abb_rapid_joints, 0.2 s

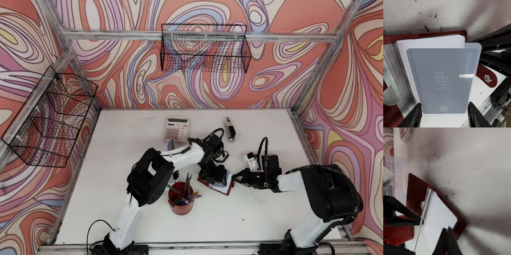R joints 8 99 30 15 -43 28, 301 -147 24, 33 74 -59, 5 -64 -77, 0. L joints -44 127 94 -47 30 -21, 269 -75 39, -24 -46 -85, -37 -77 52, 56. Camera -115 59 891, 63 -2 -77, -1 -100 1
T_ROB_R: MoveAbsJ [8.0,99.0,29.7,15.1,-43.1,28.3], vmax, fine, tool0;
T_ROB_R: g_MoveTo 0.0;
T_ROB_L: MoveAbsJ [-44.2,127.4,94.2,-47.0,30.0,-20.5], vmax, fine, tool0;
T_ROB_L: g_MoveTo 55.6;

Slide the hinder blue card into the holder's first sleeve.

T_ROB_R: MoveAbsJ [9.5,100.6,31.5,17.2,-41.9,30.6], vmax, fine, tool0;
T_ROB_L: MoveAbsJ [-44.3,127.4,94.0,-46.9,29.8,-20.6], vmax, fine, tool0;
T_ROB_L: g_MoveTo 53.0;
